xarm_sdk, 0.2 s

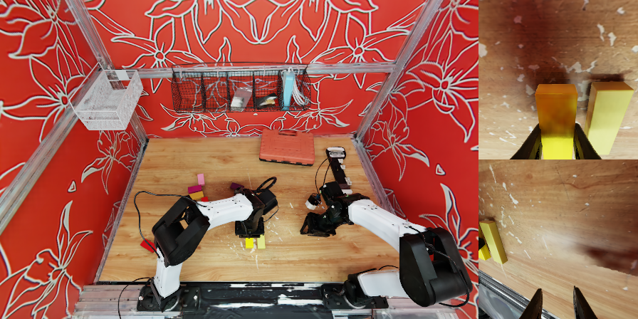R 201 -181 54, -1 46 -89, -2 -89 -46, 33. L 203 31 26, -3 0 -100, 0 -100 0, 29. Camera -107 53 869, 63 1 -78, -1 -100 -2
right.set_servo_cartesian([200.6, -181.5, 54.3, -152.6, 1.1, -0.5])
right.set_gripper_position(299)
left.set_servo_cartesian([203.4, 31.2, 26.3, -179.9, 1.6, -0.1])
left.set_gripper_position(262)

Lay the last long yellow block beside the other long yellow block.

right.set_servo_cartesian([200.6, -181.3, 54.5, -152.6, 1.1, -0.5])
right.set_gripper_position(291)
left.set_servo_cartesian([202.4, 29.5, 23.7, -180.0, 0.8, 0.0])
left.set_gripper_position(132)
